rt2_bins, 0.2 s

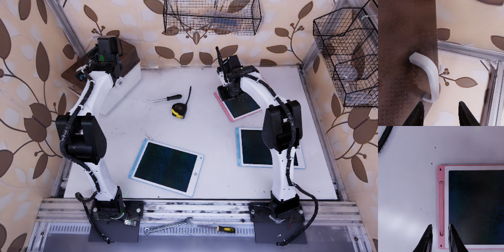R 487 -133 89, 33 15 -93, 39 -92 -1, 18. L 540 397 284, 68 61 -40, 23 34 91, 40. Camera -131 5 917, 49 3 -87, 2 -100 -2

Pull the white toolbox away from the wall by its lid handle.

0 128 128 128 128 128 128 208 135 134 121 128 128 128 140
